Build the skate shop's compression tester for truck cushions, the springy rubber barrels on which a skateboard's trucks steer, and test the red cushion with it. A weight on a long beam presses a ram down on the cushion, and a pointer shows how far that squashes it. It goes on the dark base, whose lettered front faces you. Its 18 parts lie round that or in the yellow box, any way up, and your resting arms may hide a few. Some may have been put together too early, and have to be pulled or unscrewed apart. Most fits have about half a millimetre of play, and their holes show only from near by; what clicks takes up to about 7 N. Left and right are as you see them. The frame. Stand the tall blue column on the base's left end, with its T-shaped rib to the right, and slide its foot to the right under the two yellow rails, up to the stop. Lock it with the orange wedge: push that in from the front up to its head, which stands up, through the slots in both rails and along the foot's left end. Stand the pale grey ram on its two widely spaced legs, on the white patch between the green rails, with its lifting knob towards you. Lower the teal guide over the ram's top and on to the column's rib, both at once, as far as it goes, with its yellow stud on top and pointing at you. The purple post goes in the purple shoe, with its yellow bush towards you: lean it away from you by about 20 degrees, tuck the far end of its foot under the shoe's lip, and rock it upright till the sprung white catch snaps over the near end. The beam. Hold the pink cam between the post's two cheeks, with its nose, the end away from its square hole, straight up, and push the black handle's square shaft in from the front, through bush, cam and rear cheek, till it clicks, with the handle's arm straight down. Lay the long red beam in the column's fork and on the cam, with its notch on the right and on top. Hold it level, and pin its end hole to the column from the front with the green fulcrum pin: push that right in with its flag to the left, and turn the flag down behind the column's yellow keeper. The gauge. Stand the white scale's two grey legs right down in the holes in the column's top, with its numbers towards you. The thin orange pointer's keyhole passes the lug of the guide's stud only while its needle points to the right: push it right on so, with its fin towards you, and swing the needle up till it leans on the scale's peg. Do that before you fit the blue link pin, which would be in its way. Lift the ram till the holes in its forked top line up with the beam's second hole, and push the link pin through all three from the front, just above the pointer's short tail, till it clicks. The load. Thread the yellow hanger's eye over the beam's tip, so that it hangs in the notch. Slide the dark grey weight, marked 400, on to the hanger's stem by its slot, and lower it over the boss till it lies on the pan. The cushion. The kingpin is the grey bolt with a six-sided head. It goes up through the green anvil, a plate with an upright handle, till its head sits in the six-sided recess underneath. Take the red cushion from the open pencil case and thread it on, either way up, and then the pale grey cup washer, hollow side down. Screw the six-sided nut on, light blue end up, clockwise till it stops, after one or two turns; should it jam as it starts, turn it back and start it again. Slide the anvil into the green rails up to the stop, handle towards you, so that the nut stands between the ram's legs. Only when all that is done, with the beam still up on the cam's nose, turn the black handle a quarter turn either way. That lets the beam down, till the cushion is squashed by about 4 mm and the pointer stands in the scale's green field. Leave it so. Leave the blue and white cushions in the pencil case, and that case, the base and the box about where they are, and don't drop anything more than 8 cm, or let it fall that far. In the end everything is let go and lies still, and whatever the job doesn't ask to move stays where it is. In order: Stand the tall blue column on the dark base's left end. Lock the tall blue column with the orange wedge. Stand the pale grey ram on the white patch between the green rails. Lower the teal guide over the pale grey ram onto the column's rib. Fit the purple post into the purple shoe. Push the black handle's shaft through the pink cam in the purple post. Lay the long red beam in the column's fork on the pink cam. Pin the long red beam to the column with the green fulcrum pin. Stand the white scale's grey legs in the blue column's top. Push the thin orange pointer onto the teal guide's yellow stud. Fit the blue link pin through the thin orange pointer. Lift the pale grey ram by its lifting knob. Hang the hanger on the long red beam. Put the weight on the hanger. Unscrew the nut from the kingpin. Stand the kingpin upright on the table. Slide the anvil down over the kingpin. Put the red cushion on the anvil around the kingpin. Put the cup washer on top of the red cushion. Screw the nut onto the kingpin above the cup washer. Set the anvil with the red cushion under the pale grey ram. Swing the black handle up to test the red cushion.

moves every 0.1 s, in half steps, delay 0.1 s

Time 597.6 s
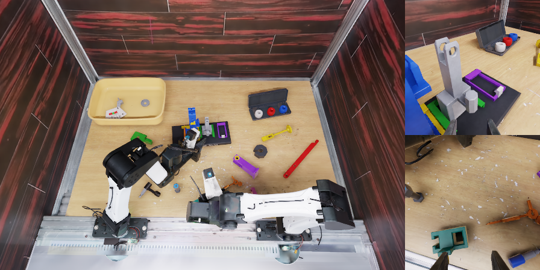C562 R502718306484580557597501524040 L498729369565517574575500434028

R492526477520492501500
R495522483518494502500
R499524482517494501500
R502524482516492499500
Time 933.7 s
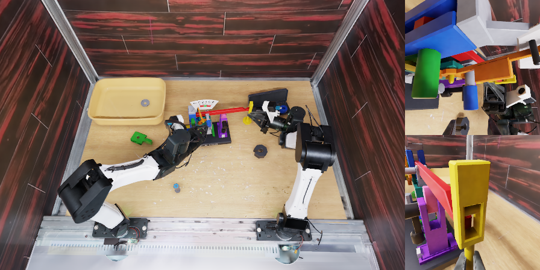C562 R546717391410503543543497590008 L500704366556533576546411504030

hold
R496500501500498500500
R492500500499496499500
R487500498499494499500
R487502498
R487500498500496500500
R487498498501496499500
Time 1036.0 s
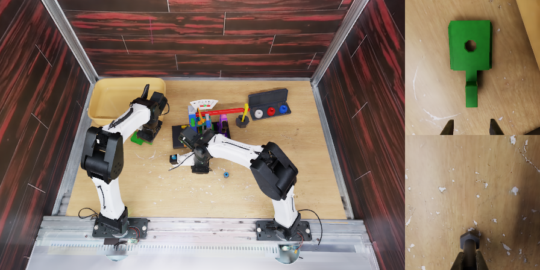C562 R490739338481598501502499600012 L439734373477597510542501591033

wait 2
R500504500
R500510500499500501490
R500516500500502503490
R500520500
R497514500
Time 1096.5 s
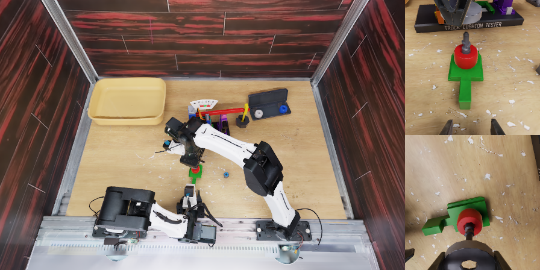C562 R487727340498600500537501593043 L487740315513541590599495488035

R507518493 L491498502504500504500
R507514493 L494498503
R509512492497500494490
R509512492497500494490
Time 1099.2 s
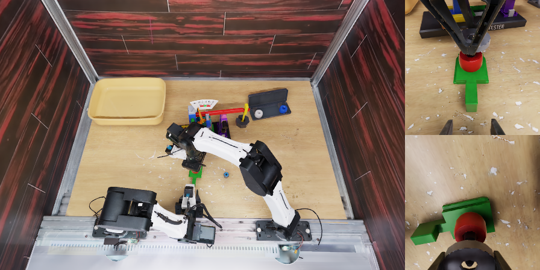C562 R489734339502600499537500593043 L486740315512538592599499487035

R494504503
R494504503
R494502503
R496500501
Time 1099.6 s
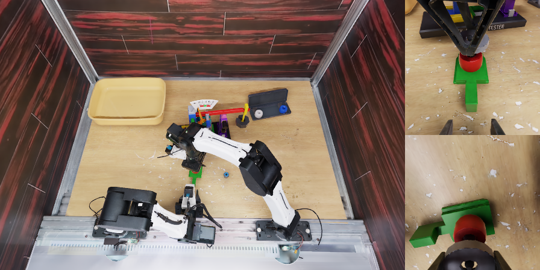C562 R489735339501600499537500593043 L486740315512538592599499487035

hold
hold
hold
hold
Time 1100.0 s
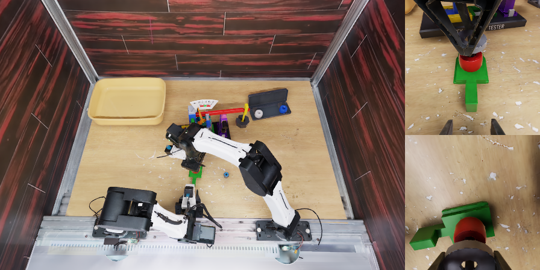C562 R488735339500600500537500593043 L485740315512539591599499488035

R500502500
R500506500
R500510500
R500512500
R500514500
R500514500
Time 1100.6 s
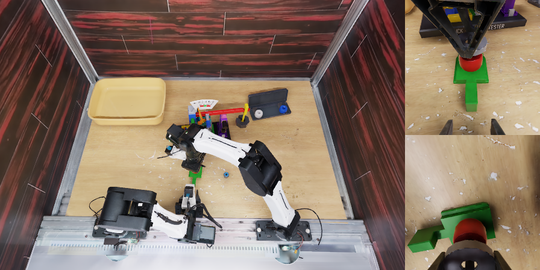C562 R489736339500600500537500593043 L485740315512539591599499488035

R499514501
R499514501
R499514501
R500516500
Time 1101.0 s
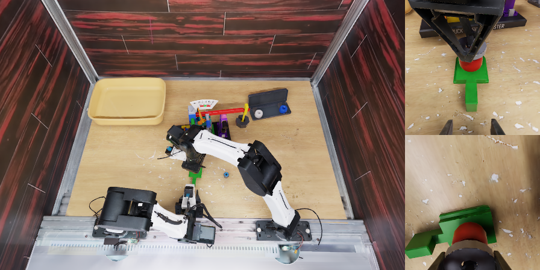C562 R489737339500600500537500593043 L485740315512539591599499488035

R500516500
R499514501
R499510501
R499506501
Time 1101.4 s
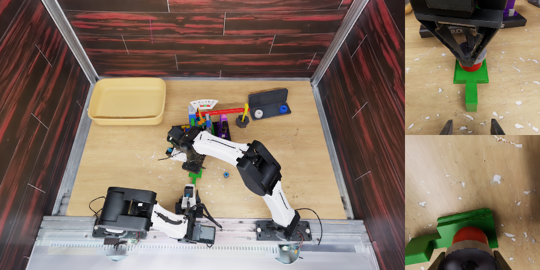C562 R489740339500600500537500593043 L485740315512539591599499488035

R500504500
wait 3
R500500500
R500500500500500500516
R500498500500500500516
R500498500500500500514
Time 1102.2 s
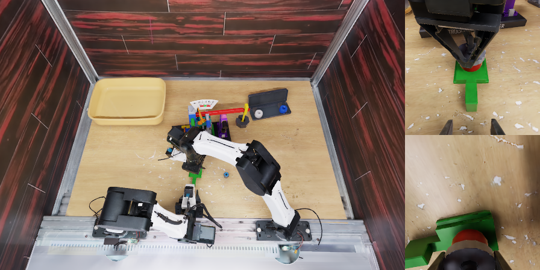C562 R489740339500600500537500593043 L485740315512539591599499488035

hold
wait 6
R500474500
R500448500
R507426499
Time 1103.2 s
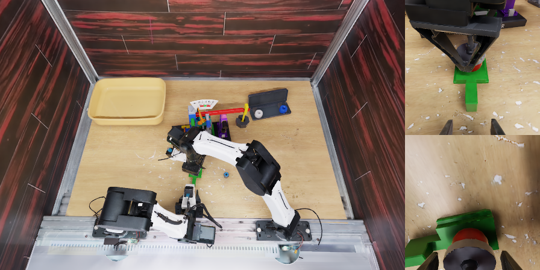C562 R489739339501600500537500593057 L485740315512539591599499488035

R516414496
R550426487500496500484
R574430483501494501484
R589438481503492503491
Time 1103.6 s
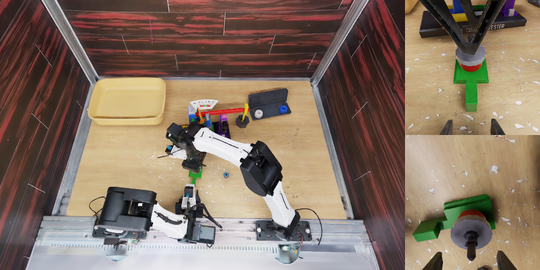C562 R491732338502600499536500593046 L485740315512539591599499488035

R594462487503492503500
R592486488503490503500
R583500489504490504500
R552498498505490506500
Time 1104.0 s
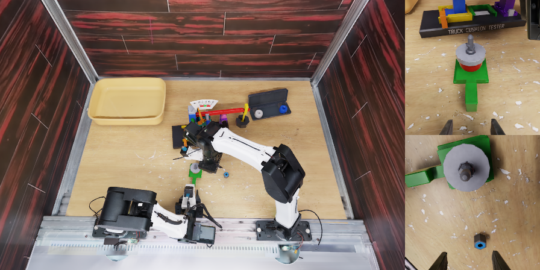C562 R507728334504600497535501594041 L485740315512539591599499488035

R534498507508492509500
R524502508509492510500
R529508505507494507500
R525502507507494507500
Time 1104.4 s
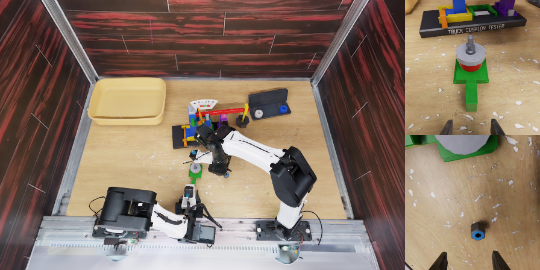C562 R514731332504600497532502595041 L485740315512539591599499487035

R518498508508494509500
R515496508508494509500
R514494506508496509500
R512494508507496507500
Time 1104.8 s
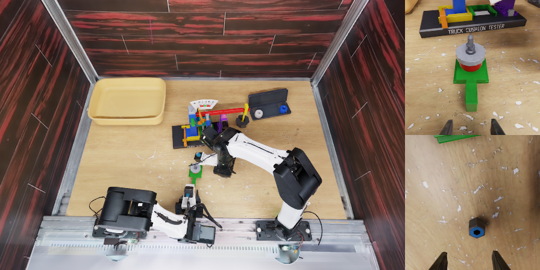C562 R518734332503600497530502595041 L485740315512539591599499487035

R512494508507498507500
R511496506507498507500
R508492506505498506500
R504488507505498506500
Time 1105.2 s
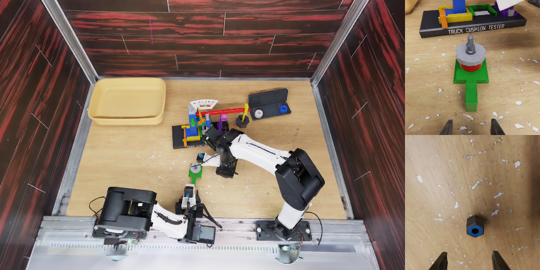C562 R520735332503600497530502595041 L485740315512539591599499487035

R500486508507498507500
R501486507505498506500
R501486507505498506500
R503488506504500504500
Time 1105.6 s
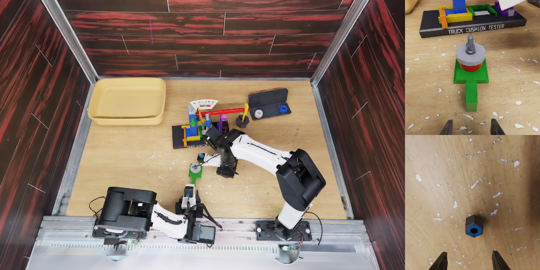C562 R520735332502600498529501596041 L485740315512539591599499487035

R500492503
R500498500
hold
hold
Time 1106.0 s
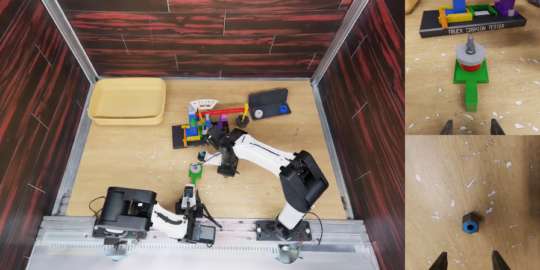C562 R520734333500600500529500596041 L485740315512539591599499487035

R500522500 L502506514
R501538501 L505512526
R501548501 L504514531
R498536504 L509510524
R495536507 L513506518
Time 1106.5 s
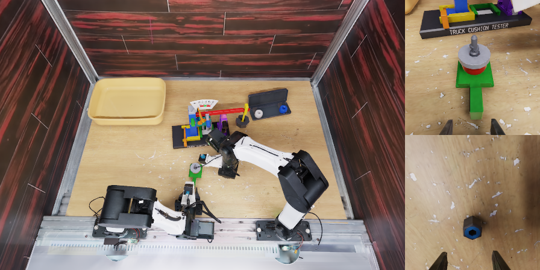C562 R521737332501600500529500596041 L485741318511539592599500488035

R495536507 L515506516
R498538504 L511508517
R500536503 L508508517
R498534504 L508508514
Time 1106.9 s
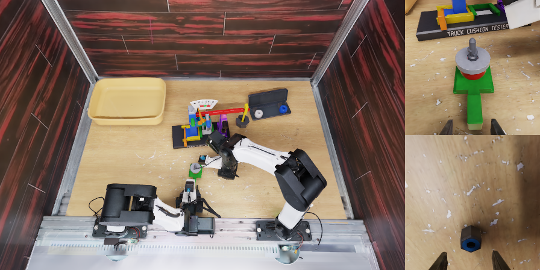C562 R521741333500600501529499596041 L486742321512538592599501487035

R497532503 L508508514
R499534501 L508508514
R500530500 L507508513
R500524500 L504508507
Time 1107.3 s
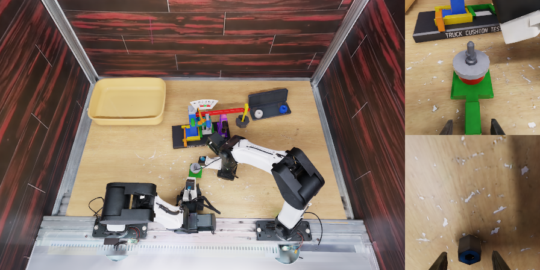C562 R521744333499600501529499596041 L486742323512538592599500487035

R500518500 L503508506
R500514500 L503508503
R501514499 L500508503
R503514497 L500508503
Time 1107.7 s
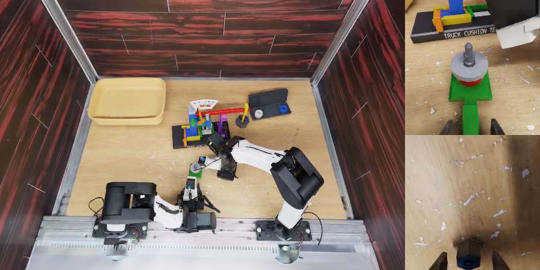C562 R520745333499600502529498596041 L487743323512538591599500487035

R503512497 L500508503
R501506499 L499508501
L499508501
L497506500
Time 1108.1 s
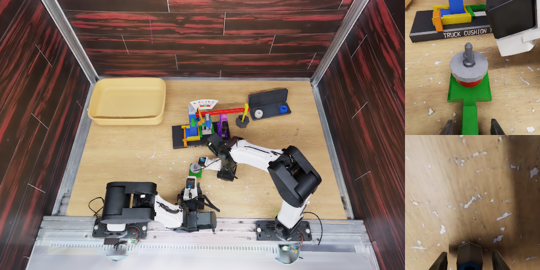C562 R521746333500600500529500596041 L487743324513539591599499487035

hold
hold
hold
R500500500500500500460 L500500500500500503466
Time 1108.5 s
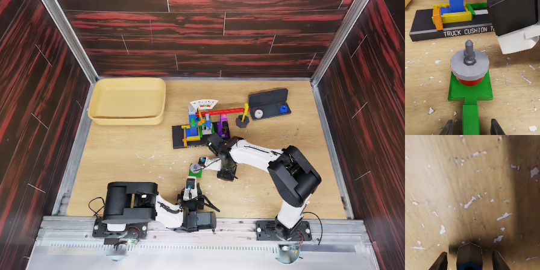C562 R521747333501600500529500596041 L487743324512539591599499487035

R500500500500500500460 L500500500501500501465
R500500500500500500482 L500500500501500501485
R500500500500500500482 L500500500501500501488
R500500500500500500482 L500500500501500501487
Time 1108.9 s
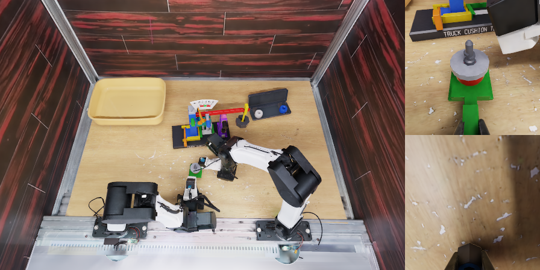C562 R521747333501600500529500596020 L487743324512539591599499487014

L500500500500500500487
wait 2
R500474500
R500448500
R486418502501492501490
R473396506503484503490
R452388506504468502490
R439392502503456500490
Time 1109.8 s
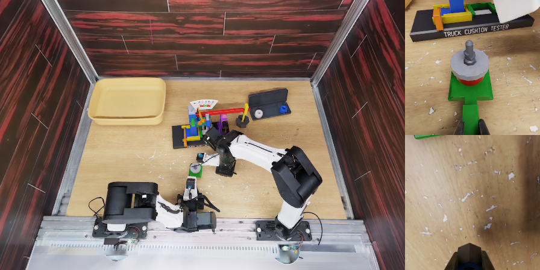C562 R519740335501600500528500596020 L487744324512539591599500487014

R431410496500446497490
R434432493496444493490
R438456495495442488490
R438466495495442488490
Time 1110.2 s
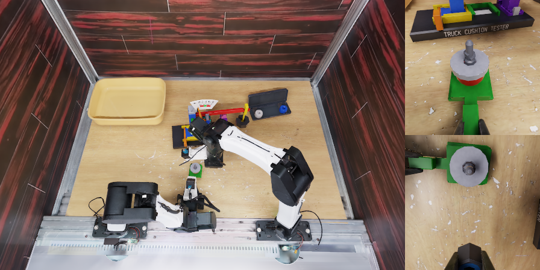C562 R506724338497600504506496600020 L487744324512539591599500487014

R436476496499442490490
R442486496498446491490
R459492494499456493490
R471504495499464493490
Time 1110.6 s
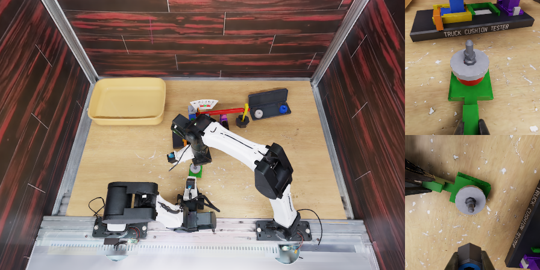C562 R494721340499600503479497598020 L487744324512539591599500487014

R480510494500472494490
R483506494500478497490
R487510495500484497490
R489508497501490501490
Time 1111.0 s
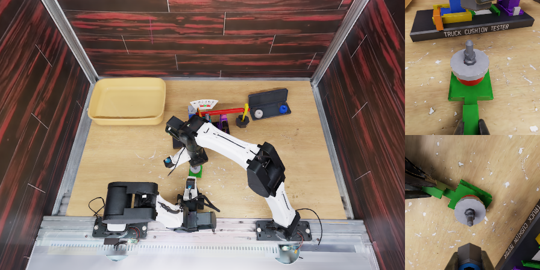C562 R490723340502600502465499593020 L487744324512539591599500487014

R490512498501494501490
R490508498
R493512495
R495514494
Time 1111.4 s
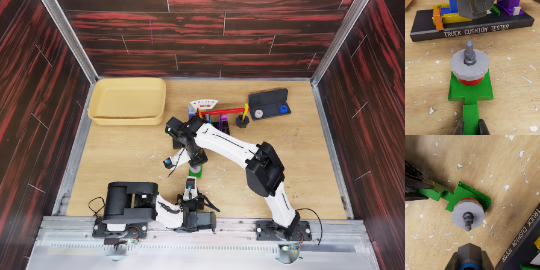C562 R490725340501600502463498593020 L487744324512539591599500487014

R495520494
R495518494
R493512495
R495508494
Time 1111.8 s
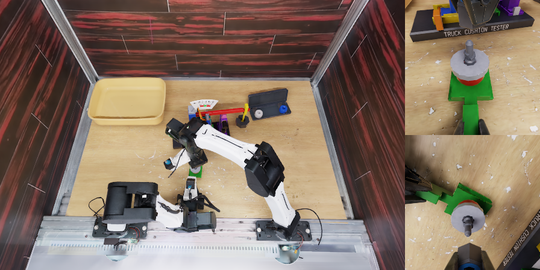C562 R490727340501600503463498593020 L487744324512539591599500487014

R495506494
R496504493
R496504493
R496504493
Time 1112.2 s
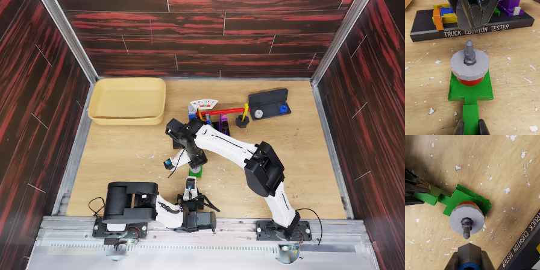C562 R489727340501600503463498593021 L487744324512539591599500487014

R496504493
R497502494
hold
hold
hold
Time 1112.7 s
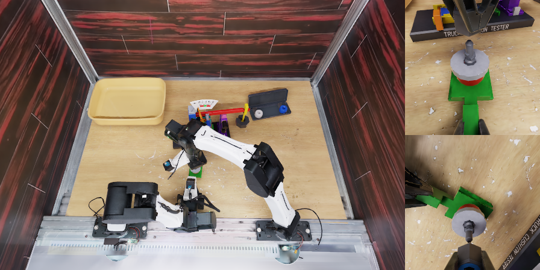C562 R489728340501600503461498592021 L487744324512539591599500487014

hold
R501500499500498500504
R500500497
hold
R497498500
R497502500
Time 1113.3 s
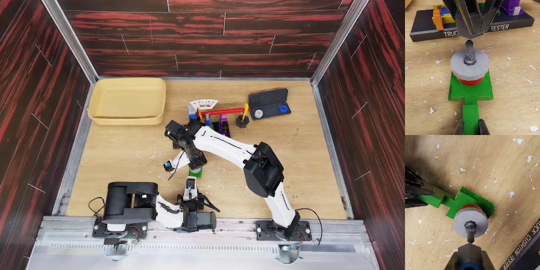C562 R489728339501600502461499592021 L487744324512539591599500487014

R497508500
R499512501
R499514501
R499516501
R499518501
